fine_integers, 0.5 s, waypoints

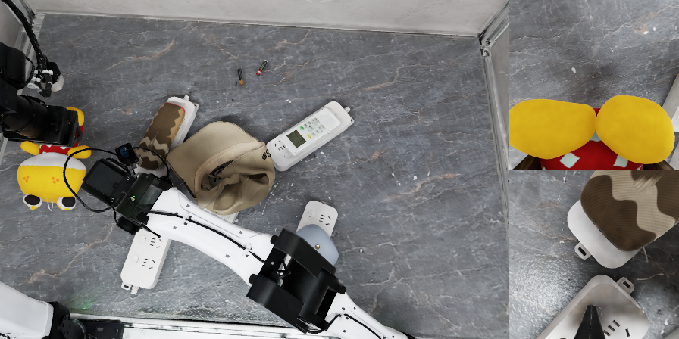R 273 173 45, 33 17 -93, 51 -86 2, 0. L 376 363 117, 21 -1 -98, -4 -100 0, 71. Camera 60 -44 841, 34 2 -94, 6 -100 0
27257,17327,4525,-29024,-8031,-5638,0,37579,36251,11719,31209,-574,3263,7137

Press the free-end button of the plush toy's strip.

27422,17443,7519,-28588,-7719,-6000,0,37585,36252,11721,31222,-581,3250,6046
